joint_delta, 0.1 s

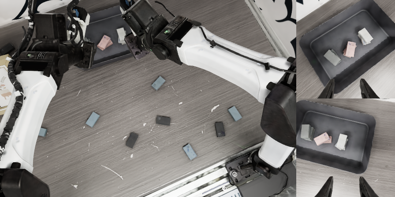R joints 26 113 89 -33 9 13, 466 -112 125, 55 9 -83, 17 -98 1, 40. L joints -24 128 109 -35 8 12, 504 38 116, 43 -37 -82, -64 -77 2, 40. Camera 147 -5 760, 22 -10 -97, -40 -92 0

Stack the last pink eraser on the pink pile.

R500500500500500500501 L513410397524460455501
